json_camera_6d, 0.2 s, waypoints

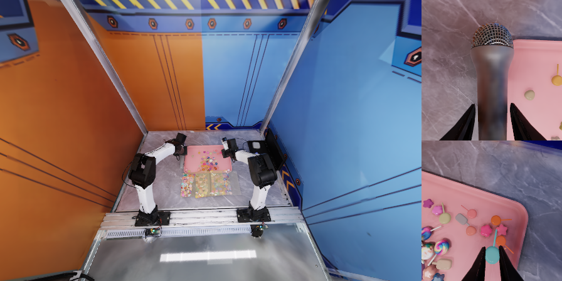R 114 92 1009, -24 2 97, 93 -28 24, 17. L -228 97 989, -3 25 97, 100 -6 5, 44. Camera 892, 0 -65 -76
{"right": {"position": [0.114, 0.092, 1.009], "rotation": [-0.273, -0.961, -0.047, 0.931, -0.277, 0.239], "gripper": 0.017}, "left": {"position": [-0.228, 0.097, 0.989], "rotation": [-0.073, -0.965, 0.250, 0.997, -0.062, 0.052], "gripper": 0.044}}

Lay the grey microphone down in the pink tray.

{"right": {"position": [0.156, 0.092, 0.992], "rotation": [-0.260, -0.963, -0.078, 0.937, -0.271, 0.222], "gripper": 0.011}, "left": {"position": [-0.194, 0.081, 0.984], "rotation": [-0.098, -0.978, 0.184, 0.994, -0.087, 0.066], "gripper": 0.037}}
